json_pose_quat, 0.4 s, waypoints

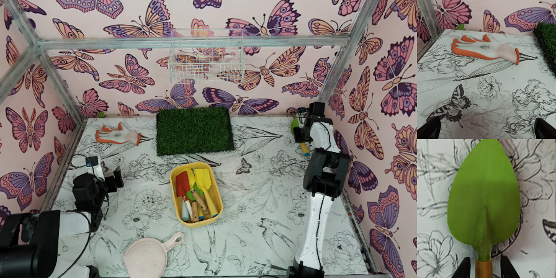R 590 -470 24, 47 -12 -87, 3 -99 15, 29. L 386 334 95, 93 9 -36, 10 -99 3, 90. Camera -107 -40 888, 63 -1 -78, -2 -100 0
{"right": {"position": [0.590, -0.470, 0.024], "rotation": [0.069, 0.967, 0.032, 0.242], "gripper": 0.029}, "left": {"position": [0.386, 0.334, 0.095], "rotation": [0.017, -0.822, -0.051, -0.567], "gripper": 0.090}}

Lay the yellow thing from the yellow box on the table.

{"right": {"position": [0.585, -0.470, 0.039], "rotation": [0.066, 0.969, 0.031, 0.236], "gripper": 0.028}}
